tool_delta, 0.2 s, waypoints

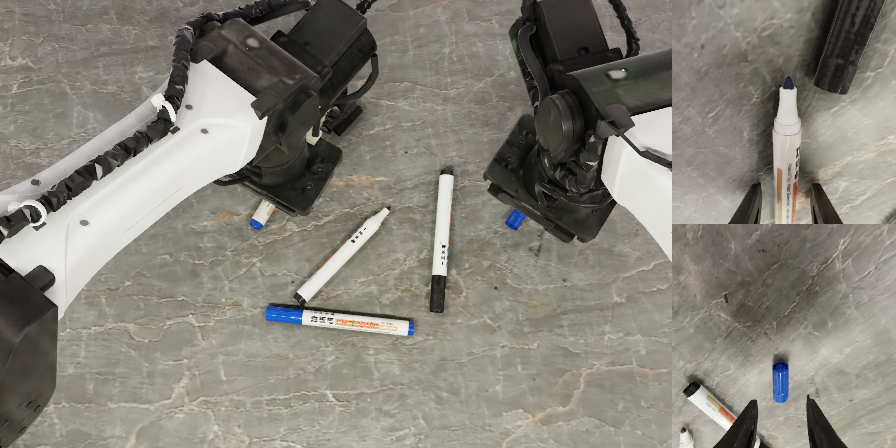R 179 708 180, 0 100 0, 83 0 -56, 35. L -53 738 208, 0 100 0, 86 0 -50, 32. Camera 751, 0 98 22, 100 0 0

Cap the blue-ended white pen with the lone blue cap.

R502497503500499499499 L499500500499501501501
